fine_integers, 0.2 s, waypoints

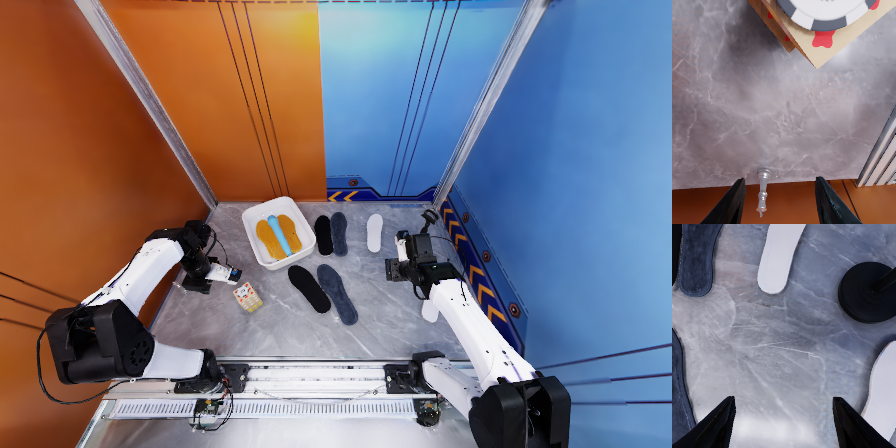R 294 -269 152, 56 5 -83, 10 -100 0, 68. L 244 358 130, -4 15 -99, -100 0 4, 52. Camera -61 -64 788, 65 0 -76, 0 -100 -1
29428,-26876,15208,-29763,-1468,-9128,6774,24363,35811,12977,-21577,21667,1976,5212

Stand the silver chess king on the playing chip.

29487,-26931,15173,-29764,-1426,-9036,6814,26354,40815,12977,-22183,20221,2346,5252
